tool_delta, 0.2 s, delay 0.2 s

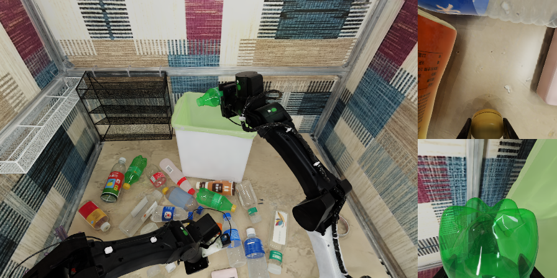R 52 411 625, -37 30 88, 15 95 -26, 61. L -21 771 218, 18 98 12, 30 6 -95, 29. Camera 804, 1 71 70, 100 -1 0

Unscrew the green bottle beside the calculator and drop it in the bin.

R529498511504511502459 L490513506492498500471
